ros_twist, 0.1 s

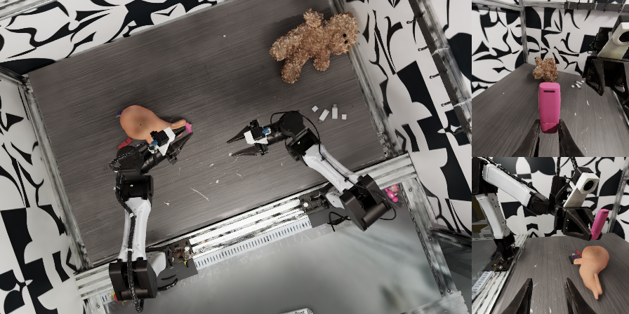R 255 -48 255, 1 100 -2, 100 -1 -6, 34. L 344 64 257, 28 -95 -14, -95 -29 8, 19. Camera 172 -28 1389, 5 -1 -100, -34 -94 0

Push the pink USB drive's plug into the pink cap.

right_twist: {linear: {x: -0.001, y: 0.000, z: 0.004}, angular: {x: -0.03, y: -0.03, z: 0.01}}
right_gripper: {position: 0.034}
left_twist: {linear: {x: 0.091, y: 0.185, z: -0.060}, angular: {x: 0.39, y: 0.44, z: 0.53}}
left_gripper: {position: 0.013}
